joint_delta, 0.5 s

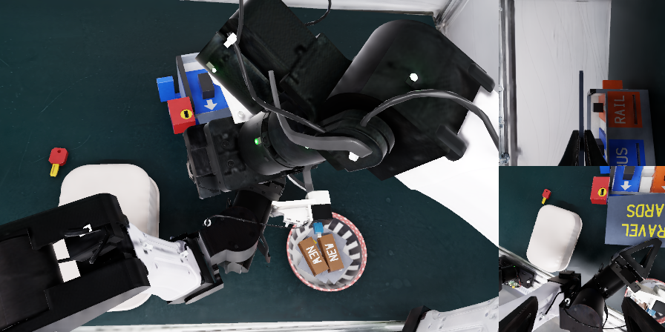R joints 54 91 107 -80 1 35, 207 -22 300, 27 35 -90, 36 -90 -24, 80. L joints -67 122 51 73 -43 91, 301 -104 142, 92 -40 2, 1 -2 -100, 4. Camera 1 2 714, 43 -10 -90, -5 -99 9

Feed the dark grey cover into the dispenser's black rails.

R500500500500500500501 L507536490539518499496
